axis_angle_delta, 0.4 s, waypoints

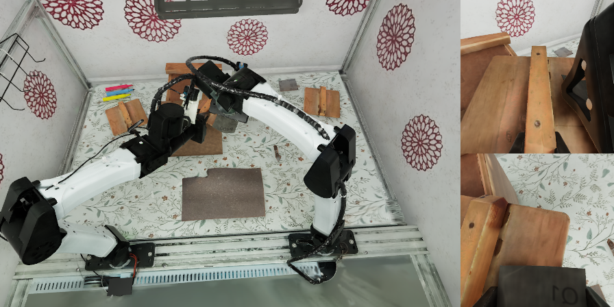R 353 -53 251, 60 -6 -80, -31 -94 -16, 64. L 335 32 249, 80 -48 -35, -51 -86 0, 19. Camera -186 -29 861, 53 -2 -85, -6 -100 -2

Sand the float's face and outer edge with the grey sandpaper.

right position: -0.8 0.6 -0.5; rotation: 0.22 0.73 0.64 2.7; gripper: 5.4
left position: -0.4 0.3 -2.1; rotation: 0.69 0.72 -0.05 4.3; gripper: 0.0
